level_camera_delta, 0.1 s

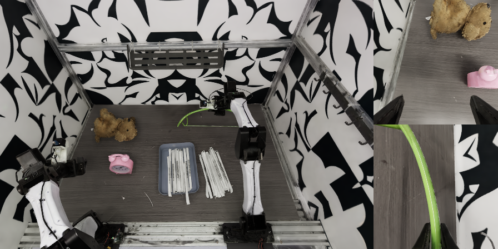R 127 774 740, -49 75 45, 1 -51 86, 11. L -474 707 371, -6 72 69, 100 -1 9, 83. Camera 894, -1 78 63, 100 1 0

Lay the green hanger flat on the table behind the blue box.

R473572496484494507489 L500500500500500500501
